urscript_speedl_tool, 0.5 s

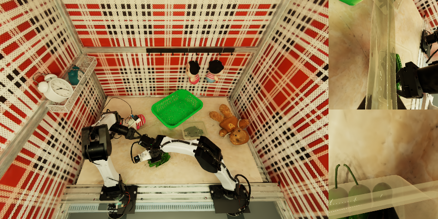R -76 860 311, -21 98 5, -37 -13 92, 11. L -151 762 409, 85 52 -8, 36 -68 -63, 27. Camera 880, 0 77 64, 100 -1 0

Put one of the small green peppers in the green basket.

speedl(in_tool([-0.077, 0.009, -0.143, 0.12, 0.06, -0.03]), a=5) # right
rq_move(228) # right
speedl(in_tool([0.000, 0.000, 0.000, 0.00, 0.00, 0.00]), a=5) # left
rq_move(185) # left
